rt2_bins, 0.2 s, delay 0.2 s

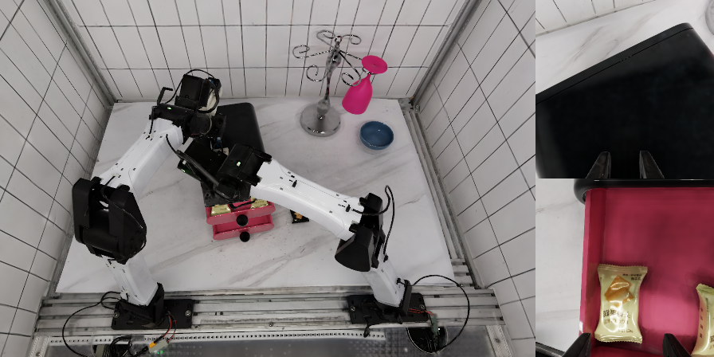R 248 116 208, 35 21 -91, 23 -97 -13, 52. L 469 149 201, 60 -19 -78, -31 -95 0, 23. Camera -109 22 884, 50 -2 -86, -3 -100 1

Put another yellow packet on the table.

0 129 128 124 128 128 128 109 128 128 128 129 128 129 195
